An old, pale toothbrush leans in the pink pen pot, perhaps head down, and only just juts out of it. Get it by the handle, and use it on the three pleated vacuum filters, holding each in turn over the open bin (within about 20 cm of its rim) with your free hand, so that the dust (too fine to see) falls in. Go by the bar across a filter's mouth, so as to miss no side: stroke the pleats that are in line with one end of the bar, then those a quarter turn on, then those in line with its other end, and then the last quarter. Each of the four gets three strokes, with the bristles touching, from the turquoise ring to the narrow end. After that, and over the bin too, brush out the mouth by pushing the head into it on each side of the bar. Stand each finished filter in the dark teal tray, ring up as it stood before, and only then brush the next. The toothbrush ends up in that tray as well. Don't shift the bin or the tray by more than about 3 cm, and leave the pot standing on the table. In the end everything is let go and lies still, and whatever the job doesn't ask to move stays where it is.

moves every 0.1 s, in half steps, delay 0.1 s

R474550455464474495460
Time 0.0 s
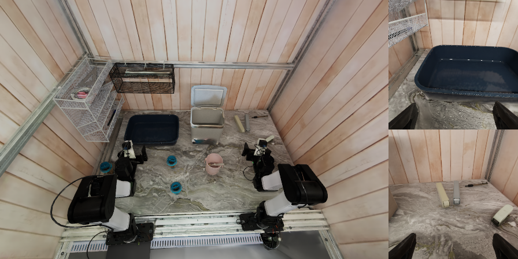C552 R592687374511514598599500489090 L426687361491516598599496510091

R451600409428448492460
R416564350423416499460
R384530310424390510477
R369482299446380511487
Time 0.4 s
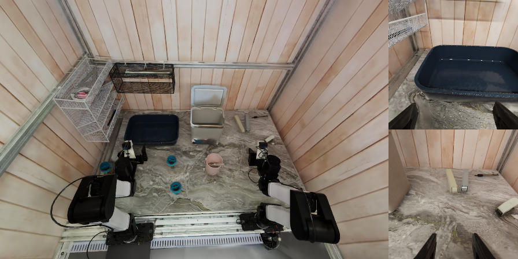C552 R588689366495530595600496507035 L426687361491516598599496510091

R360428292467374510500
R352416311485380506500
R342422331496386502500
R338466373499404504500
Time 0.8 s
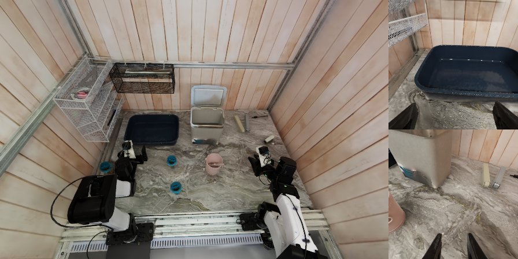C552 R577678348460539583588493546028 L426687361491516598599496510091

R351516421494428505500
R387544479490462507500
R420536529497492508500
R460526530498502503500
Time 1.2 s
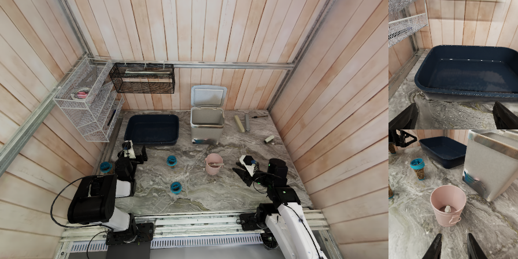C552 R551678335428539558561494579028 L426687361491516598599496510091

R483514509496500502500
hold
R501494496
R498498496
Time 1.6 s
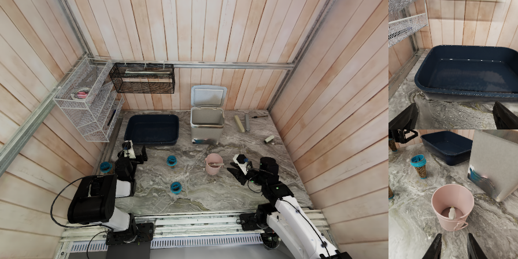C552 R547681337428541556560497580028 L426687361491516598599496510091

R498502496
R498502496
R498502496
R498502496
R498502496
R498502496
R500502497
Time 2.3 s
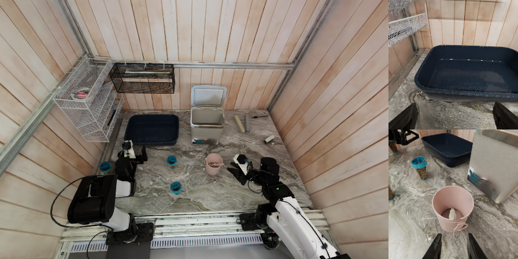C552 R547681337427540556560496580028 L426687361491516598599496510091

hold
hold
hold
hold
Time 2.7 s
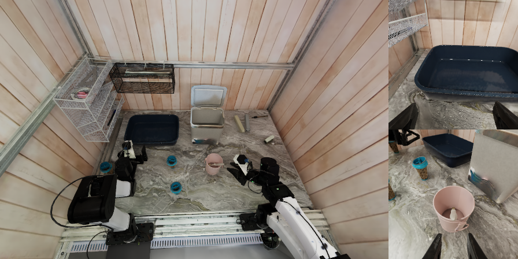C552 R547681337427540556560497580028 L426687361491516598599496510091

R488500529504516505500
R478498559506532512500
R461510558505524509500
R456510554508514506500
R475498536509508502500
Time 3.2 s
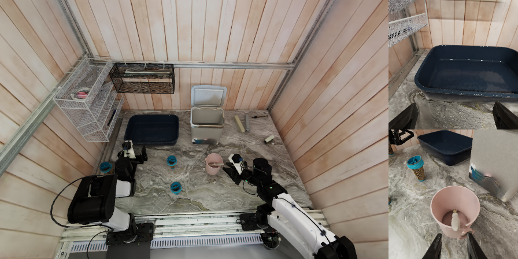C552 R543685339429541557563502578028 L426687361491516598599496510091

R489490517507502500500
R500480510509502502500
R500480510509502502500
R498486509507500500500
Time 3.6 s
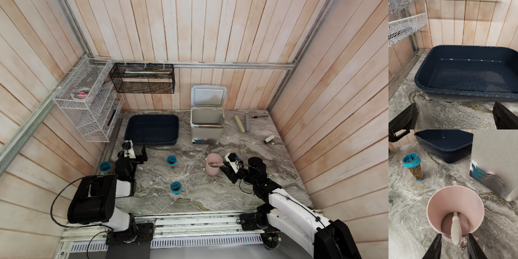C552 R540689341430543557564503577028 L426687361491516598599496510091

R498488509506500499500
R497486508507500500500
R497486508507500500500
R498488509506500499500
R498488509
R500490507
R500488507
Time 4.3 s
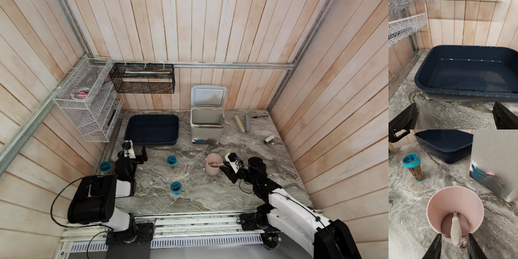C552 R540689341430542557564503577028 L426687361491516598599496510091

R500490507
R499494504
hold
hold
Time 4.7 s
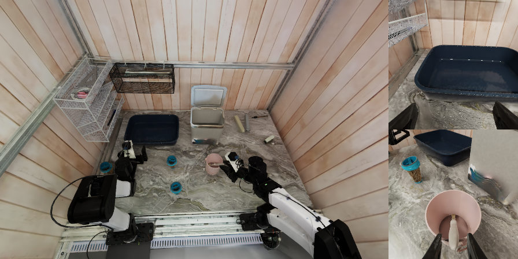C552 R540687342430541558564501577028 L426687361491516598599496510091

hold
hold
R501500498500500500472
R501500498500500500471
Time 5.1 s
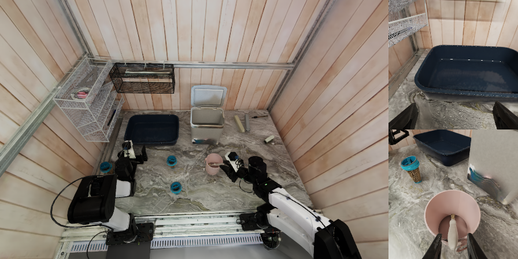C552 R540687343430541558564501577019 L426687361491516598599496510091

R501500498499500502490
R501500498499500502491
R501500498500500500491
R504452501506502505491 L525490494502510507460
R510404503514502508491 L551478486505520514460
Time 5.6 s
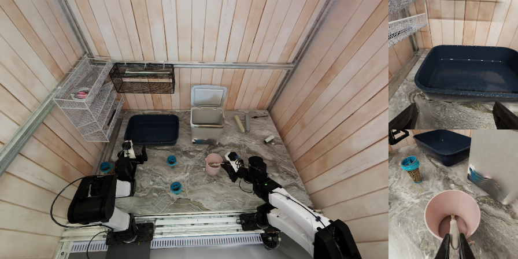C552 R540687342430541558564501577010 L426688361491516598599496510081

R521404476494500501491 L594468476504540544467
R528436444467496490491 L629460470506560570486
R523444444462496491491 L648436475519566583493
R516434459468498496491 L651424477527566584500
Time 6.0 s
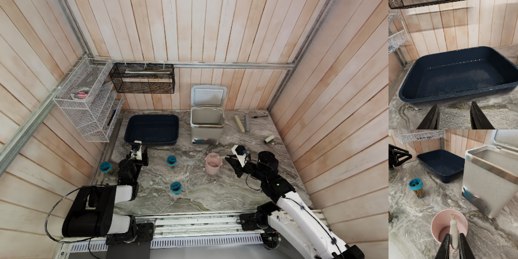C552 R542667342430534562565497576010 L436683359504512599599510495039

R480390503488500516491 L652420476536562578500
R445346539503504535491 L651412474544560574500
R411328557513500553491 L652412473550558569500
R393316567520500566491 L653418471553556566500
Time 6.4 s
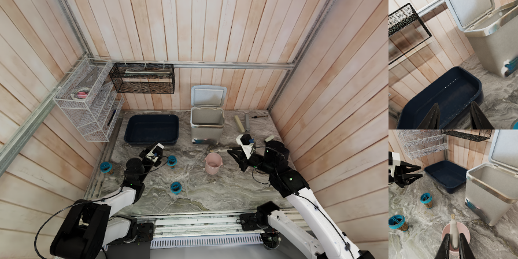C552 R539645342426531560564505577010 L462670354539502592578552466038

R386370566524496574491 L646422474553552559500
R381420563526492578491 L641426474554548551500
R399502549512492557491 L610440481543536536500
R421548538502492534491 L585454487535528524500
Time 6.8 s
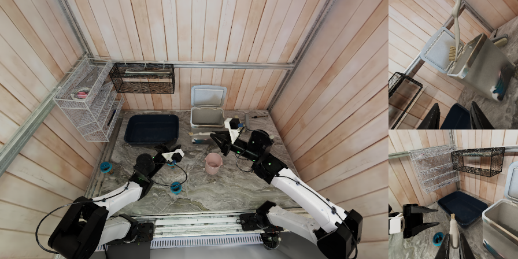C552 R518634352417506555555517581010 L485658351564493577550579465038

R464538520498498516491 L539470495519514512500
R493520510498502503491 L510478500509504502500
R506500499 L497480500
R506500499 L499480502
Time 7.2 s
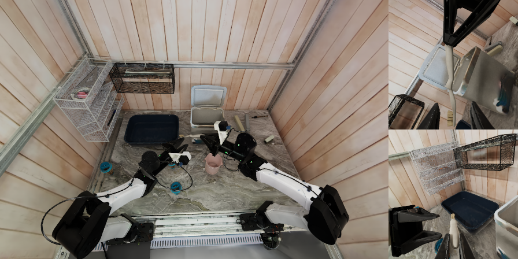C552 R511643355415503553552523582010 L491655350570492571542585468038

R506500499 L500480500
R506502499 L501480498
R504502498 L501480498
R506502499 L501480498
R504502498 L500482500
R501506498 L500482500
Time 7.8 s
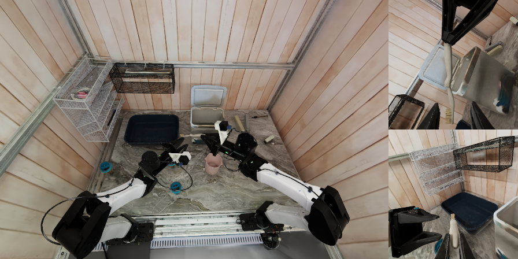C552 R511642355416503554553523582010 L491655350570492571542585468038

R500508500 L501484498
R500508500 L500490500
hold
hold
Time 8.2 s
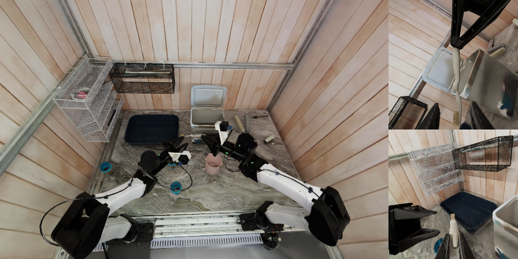C552 R512642355416503554553523581010 L491653350570489570543585470038

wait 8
L518512519488498503500
L539522538478498506500
L550510546484500505500
L553504543493500502500
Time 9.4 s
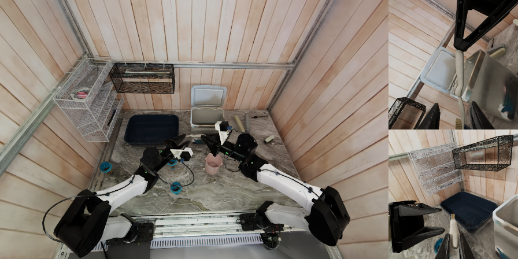C552 R512643355416503554553524581010 L494651354571492570543584467038

L529506522
L508508506
L498504499
L498504496
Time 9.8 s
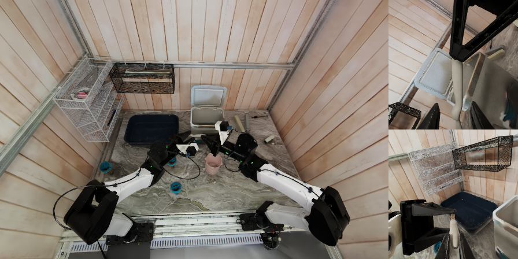C552 R512642355416503554553523581010 L499652358571494570542584465038

L501504496
L501504496
L498504496
L498504496
L498504496
L500504497
L501504496
L501504496
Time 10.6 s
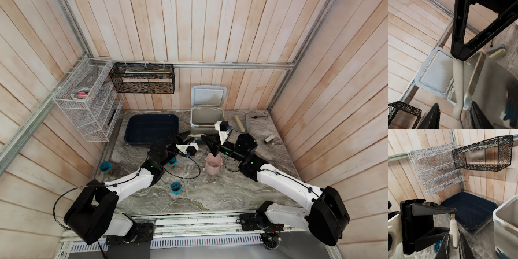C552 R512643355416503554553524581010 L499652358570494571542584465038

L501502496
hold
L500494497
L500496497
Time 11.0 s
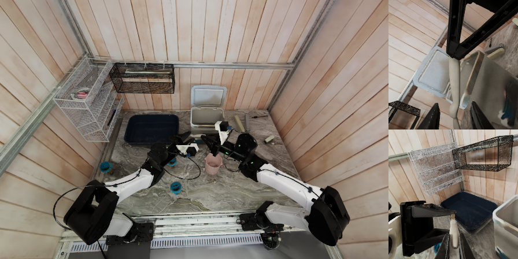C552 R512643355416503554553524581010 L499653358570495571542584465038

L500498500
hold
hold
L500500500500502500462
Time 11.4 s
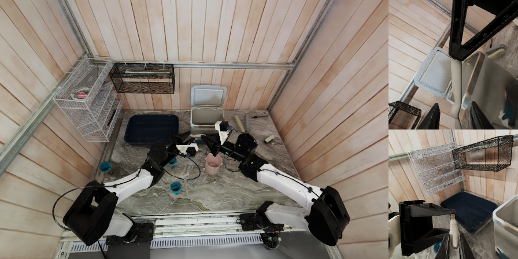C552 R512643355416503554553524581010 L499652358570494571542584465038

L500500500500502500462
L500500500500500500485
L499500502500500500490
L499498502500500500490
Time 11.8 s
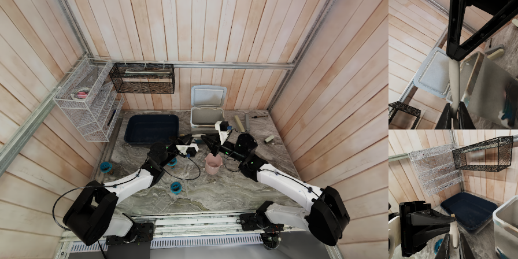C552 R512642355416503554553523581010 L499652357571494570542584465011

L499498502500500500490
R500502500498500499529
R498502499498500499529
R500502500498500499521
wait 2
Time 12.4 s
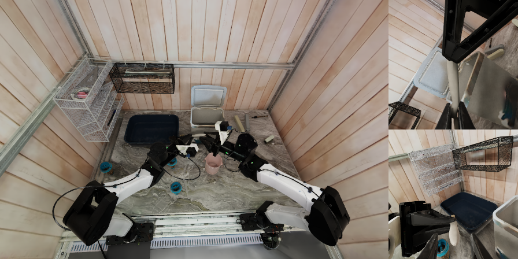C552 R512642355416503554553523581037 L499652357571494570542584465011

hold
R529500485499502502500
R560496471
R584520426453494515500
R594538393405486528500
R571534398380486544500 L496496495508500506490
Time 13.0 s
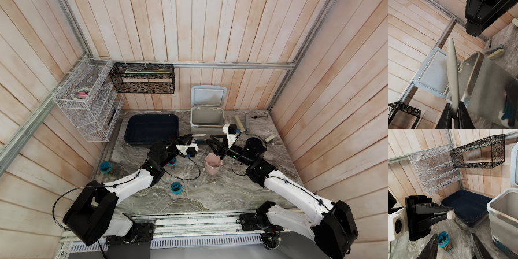C552 R519643352417503556554527579037 L499652357571494570542584465011

R549530419370492554500 L493492490517498513490
R504512468375494558500 L483488489547492541490
R471496505384496560500 L475488491570486566490
R443494542391500557500 L481494488564490562490
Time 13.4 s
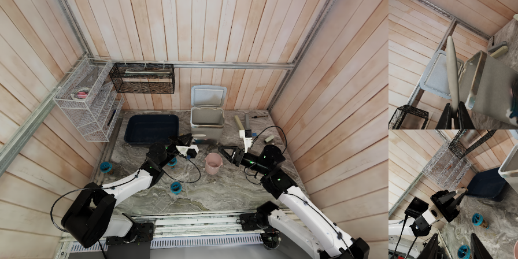C552 R529643339413508549534580549037 L498650356571493570534591475011

R430480562399504556500 L487500487549492548490
R436472557426504544500 L495506494525496527490
R448474548447506533500 L498510499507498510490
R476468525481504518500 L499508502
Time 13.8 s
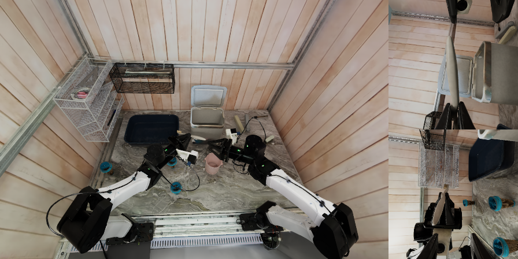C552 R518651347411517542517598497037 L496648355571491570515599497011

R494472511502502507500 L499508502
R506472505510502503500 L499508502
R505472504512502504500 L499508502
R505472504512502504500 L499508502
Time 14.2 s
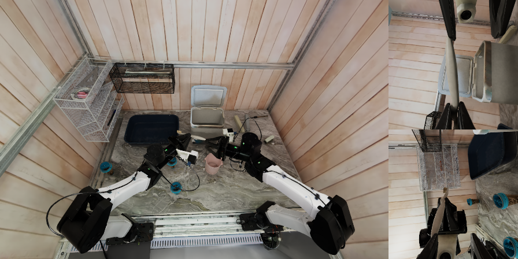C552 R515651348411517541514598489037 L496648355571491570515599498011

R503472502512502504500 L500508500
R505472504512502504500 L499508502
R503472502512502504500 L499508502
R503474502510500503500 L500508500
R503474502510500503500 L500508500
R502476501510500503500 L500508500
R500478503508500503500 L500510500
R499480502508500503500 L500510500
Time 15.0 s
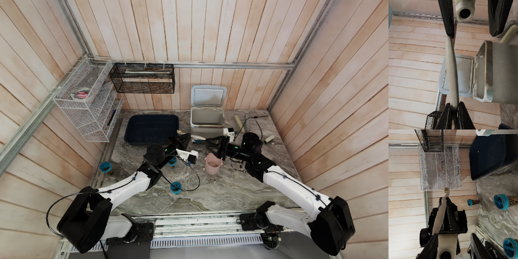C552 R516650348411516542514599491037 L496648355571491570515599498011

R499482502506500502500 L500512500
R499484502 L500514500
R499486502 L502514501
R499490502 L502516501
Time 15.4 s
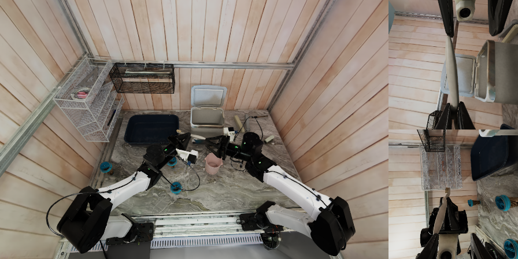C552 R516649348411516542514599493037 L496647356570489571516599500011

R500492500 L502518501
R501510498
R500536497489500494500 L503482500506502495490
R500542500488500493500 L501474498508502493490
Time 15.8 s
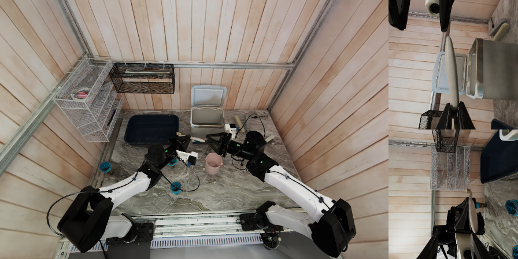C552 R516642349410509543509600500037 L496652356570496571511599494011

R500542500488500493500 L501476498508502493490
R500540500488500493500 L500476500508500493490
R500536500488500493500 L500478500506500495490
R500524500491500495500 L499484502
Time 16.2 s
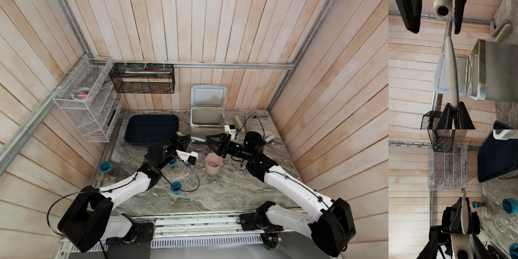C552 R516645349410511543511599497037 L496651355571494571513599496011

R500510500 L499490502
L500492500
L499494502
L499496502
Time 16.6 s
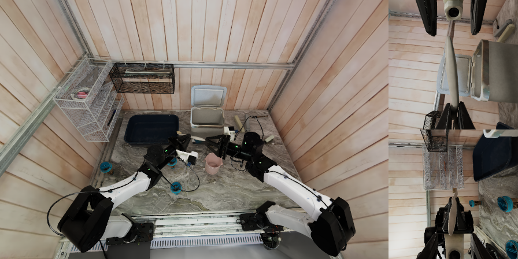C552 R516647348411514542513599494037 L496650355571492570514599498011

L499496502
R479504511494500495500 L499496502
R459510524489502489500 L499496502
R446496531495502494500
R442472529506502502500
R468476516508502503500 L503496500
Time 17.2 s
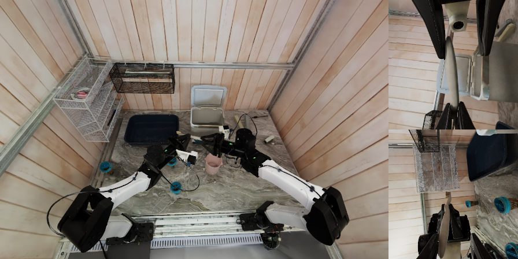C552 R510651352411521541518598489037 L496650356570492571514599497011

R490478507506500505500 L503496500
R500476503506500505500 L503496500
R502476501505500504500 L501496498
R498476499505500504500
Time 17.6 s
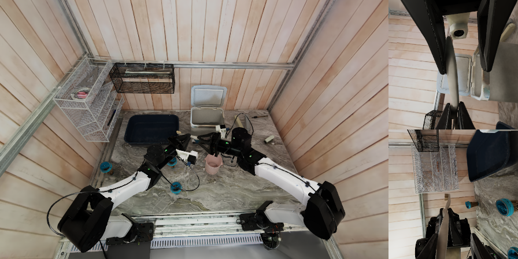C552 R507651353411521541518598489037 L496649356570492571514599497011

R498476499505500504500
R498476499505500504500
R500476500505500504500
R500478500
R500480500
R500482500
R500486500
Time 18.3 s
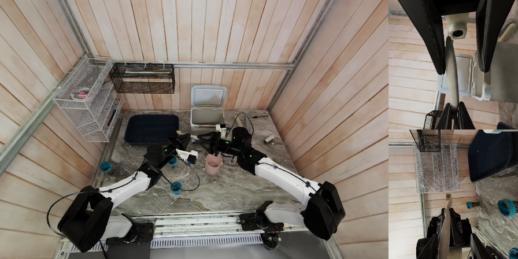C552 R507650353411520541517598490037 L496649356570492571514599498011

R500492500
hold
hold
hold
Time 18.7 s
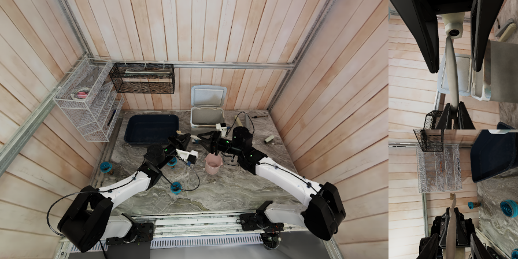C552 R507648353411519541516598491037 L496649356570492571514599498011

R500502500500500500463
R500502500500500500463
R500502500500500500485
R500504500498500499492
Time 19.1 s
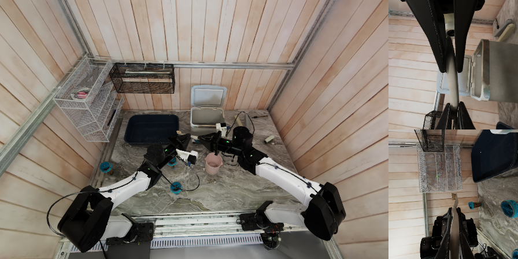C552 R507648353411518541516598492009 L496649356570492571514599497011

R500504500498500499492
R500504500498500499492
R500504500 L500498500501500498528
R500504500 L500498500501500498528
L500500500500500500521
L500508500
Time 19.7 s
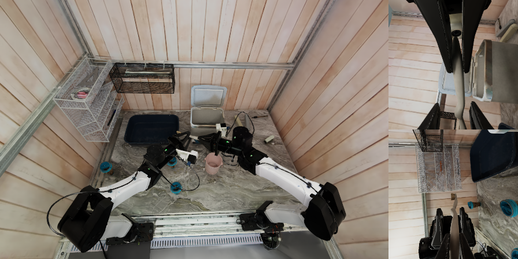C552 R507648353411519541517598491009 L496648356570490570515599499037

L500510500
L500510500
L475514481496498502500
L450518459
R526492505507506500492 L402554450467478490500
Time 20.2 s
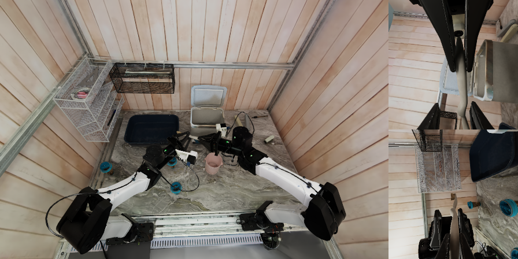C552 R507648353411519541517598490009 L496648355570490570515599499038

R551486509510510500492 L373584455440462477500
R590480508526512495492 L349610467422440458500
R610480504540512488492 L333624481413424446500
R623480501546512483492 L331628484416416438540
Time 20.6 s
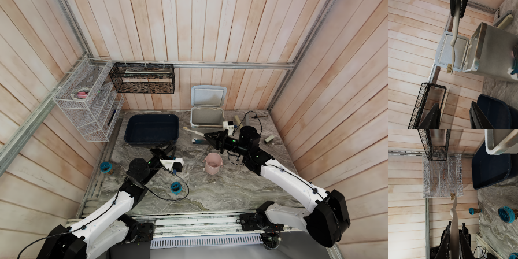C552 R514645355414516548515599494009 L478652345559494581527595487038

R624478502549512482492 L331626481424414434540
R626480506550514481492 L335616475437414431527
R625482508551514479492 L339610470445414430507
R618490510550514478492 L345598469458414427500
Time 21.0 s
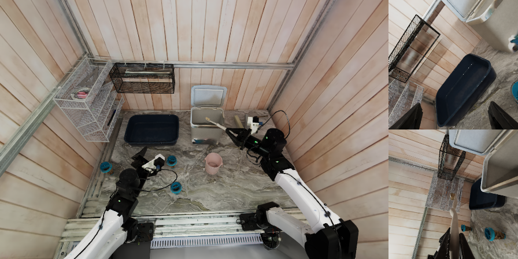C552 R542638360424507565524595518009 L452665339519510598568570480082

R615492510548516477492 L348592469466414426500
R595508515533514483492 L349590470476412426500
R575520517520512487492 L351590471482412428500
R534516511510504493492 L351576471497412432500
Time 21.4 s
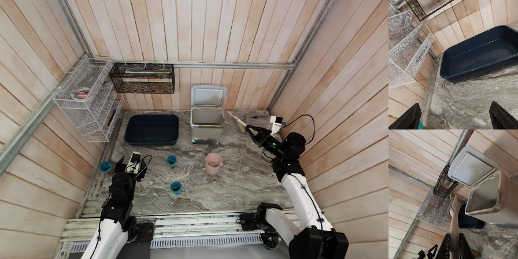C552 R564636364436500577536588530009 L429673335480521596592538510084

R509510505502500497492 L350560476510410435500
R496506499 L355542479521412443500
R495504496 L360518486529416452500
R495504496 L389514488524432468500
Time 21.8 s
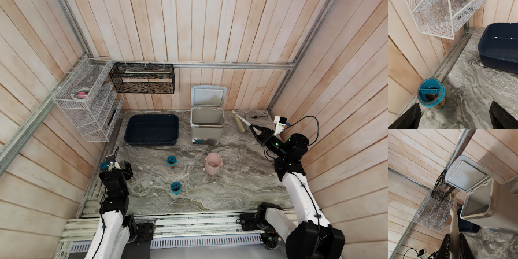C552 R567637366438499578538587531009 L407684331447534578584509553084

R495504496 L412510490517448481500
R495504496 L457502497508476493500
R495504496 L483496502500492500500
R495504496 L496490505
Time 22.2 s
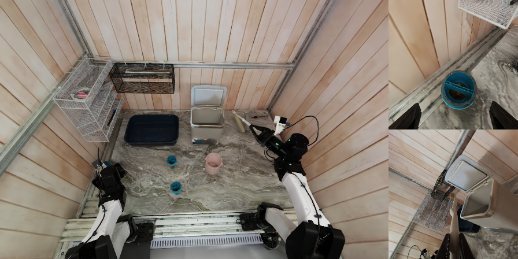C552 R567637365438499578538587531009 L396690329434540564569499572084

R495504496 L496492505
R497504498 L495492504
R497504498 L496492505
R498504499 L496492505
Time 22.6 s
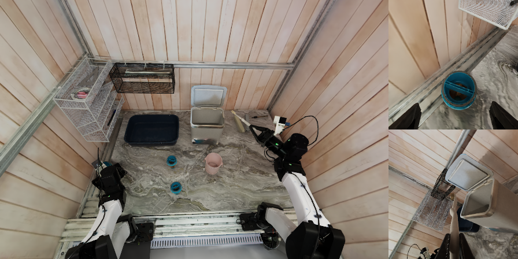C552 R567637365437500578538587532009 L396690329434540564569498572084

L496492505
L496494502
hold
L497504498
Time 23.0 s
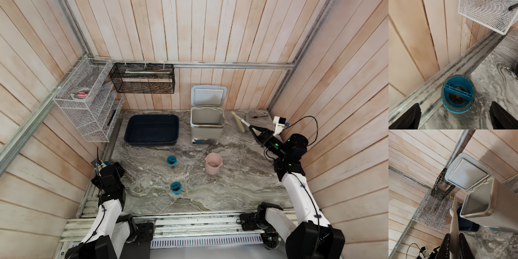C552 R567638365437500578538587531009 L396689330434539564569498573084

L500506497
hold
hold
hold
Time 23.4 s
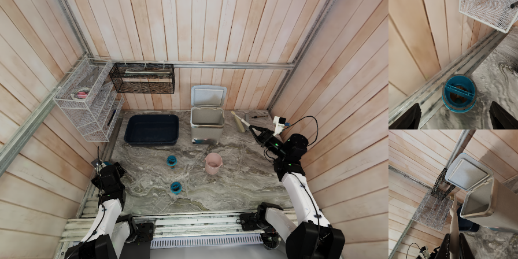C552 R567638365437500578538587532009 L395689330433540563569500573084

hold
hold
L506486469496486499500
L510472437491472495500
L502458468522430501500
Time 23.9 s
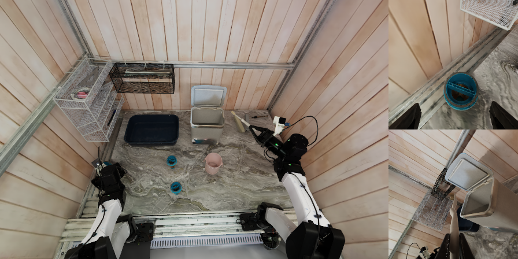C552 R567638365437500578538587532009 L396688328432540561567501574084

L486462505548394507500
L476528545527416501500
L461558554512448497500
L460542530512478497500
